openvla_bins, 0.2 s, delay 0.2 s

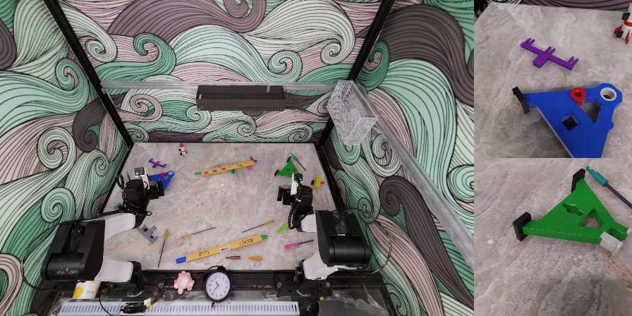R 249 141 955, -1 -38 92, 100 3 2, 94. L -396 115 928, -16 -38 91, 99 -11 13, 94. Camera 896, 1 -65 -76

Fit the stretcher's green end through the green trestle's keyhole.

139 124 133 121 121 114 241 145 138 122 121 135 143 252
